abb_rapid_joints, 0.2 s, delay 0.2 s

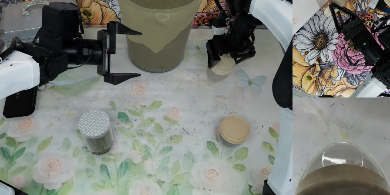R joints 7 121 112 -77 -6 -6, 418 -239 138, 6 9 -99, 23 -97 -8, 78. L joints -23 86 60 0 48 -113, 327 20 261, 25 -93 -28, 71 -3 71, 94. Camera -120 -3 704, 58 -1 -81, 0 -100 1
T_ROB_R: MoveAbsJ [7.0,120.9,112.3,-77.3,-5.6,-6.4], vmax, fine, tool0;
T_ROB_R: g_MoveTo 78.1;
T_ROB_L: MoveAbsJ [-23.5,85.7,59.8,0.4,48.3,-113.2], vmax, fine, tool0;
T_ROB_L: g_MoveTo 93.6;

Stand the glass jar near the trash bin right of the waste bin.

T_ROB_R: MoveAbsJ [7.1,124.3,111.3,-78.7,-0.4,-8.4], vmax, fine, tool0;
T_ROB_R: g_MoveTo 61.0;
T_ROB_L: MoveAbsJ [-23.5,85.7,59.8,0.5,48.3,-113.1], vmax, fine, tool0;
T_ROB_L: g_MoveTo 94.3;
